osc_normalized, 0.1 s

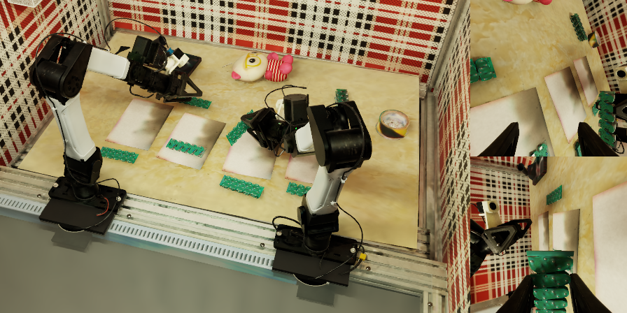R 271 -67 116, 41 83 -37, -2 -40 -92, 36. L 342 120 120, 35 -76 -55, -34 -64 69, 59. Camera -705 -290 1068, 66 18 -73, 26 -97 0

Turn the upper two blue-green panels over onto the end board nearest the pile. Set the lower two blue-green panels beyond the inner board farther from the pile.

[0.025, 0.043, -0.009, 0.075, 0.068, 0.014, 0.41, -0.035, -0.020, 0.019, -0.096, 0.063, 0.005, -0.35]
